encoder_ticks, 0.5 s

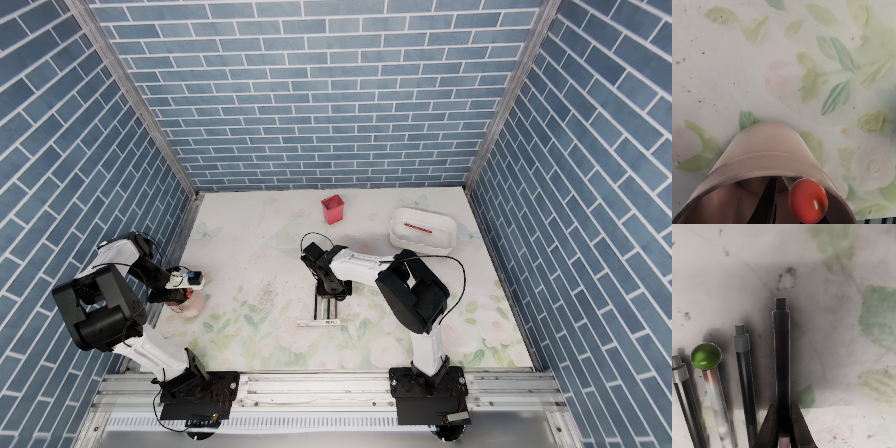R joints 47 108 70 -47 6 47, 256 -65 17, 12 -2 -99, -2 -100 1, 8. L joints 29 98 68 -73 12 117, 229 395 73, -10 -29 -95, -99 -3 11, 18. Camera -138 -86 882, 62 1 -79, -2 -100 -3
2578,3281,2843,1517,2111,2578,8,2381,3165,2819,1223,2182,3384,18

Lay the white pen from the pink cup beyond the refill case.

2578,3281,2843,1517,2111,2578,2,2365,3178,2778,1278,2184,3366,18
